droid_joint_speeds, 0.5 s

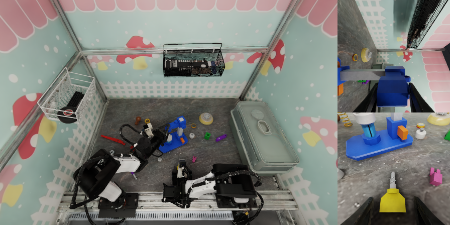R joints 87 109 46 -24 59 85, 159 -26 21, 87 1 -50, 1 -100 0, 61. L joints -39 88 24 66 0 -90, 326 48 196, 79 -62 4, -3 2 100, 43. Camera -115 47 883, 63 -1 -78, -1 -100 0

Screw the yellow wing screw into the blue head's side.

[0.00, 0.00, 0.00, 0.00, 0.00, 0.00, 0.34, 0.00, 0.00, 0.00, 0.00, 0.00, 0.00, 0.71]
